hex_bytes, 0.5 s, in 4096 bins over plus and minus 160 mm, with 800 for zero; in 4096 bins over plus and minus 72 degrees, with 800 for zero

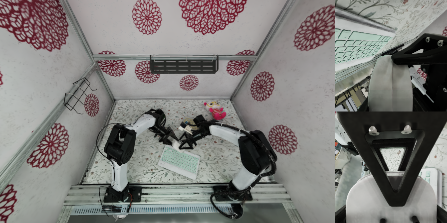R 80 674 301, -86 40 -31, 4 67 74, 93. L 45 670 312, 77 48 -42, 64 -60 49, 40. Camera 798, 0 77 64, 100 0 0

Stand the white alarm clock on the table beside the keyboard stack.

77E9573896FA84A98A0007E06DB76388F8AB6FCFFF
